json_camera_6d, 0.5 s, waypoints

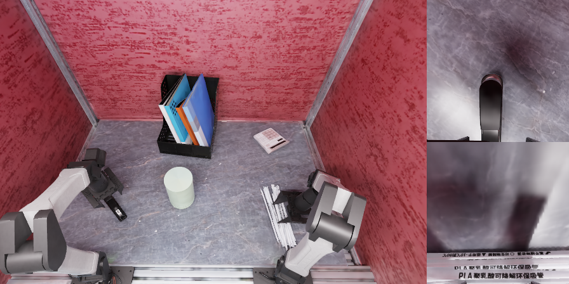R 255 280 887, -35 61 70, 7 77 -64, 74. L -396 224 872, -19 44 88, 70 -56 44, 70. Camera 887, 1 -64 -77
{"right": {"position": [0.255, 0.280, 0.887], "rotation": [0.933, 0.179, 0.314, 0.067, 0.768, -0.637], "gripper": 0.074}, "left": {"position": [-0.396, 0.224, 0.872], "rotation": [-0.684, -0.700, 0.205, 0.704, -0.559, 0.438], "gripper": 0.070}}

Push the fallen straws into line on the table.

{"right": {"position": [0.307, 0.276, 0.890], "rotation": [0.928, 0.160, 0.336, 0.101, 0.761, -0.641], "gripper": 0.074}, "left": {"position": [-0.394, 0.252, 0.898], "rotation": [-0.678, -0.703, 0.215, 0.709, -0.548, 0.444], "gripper": 0.070}}
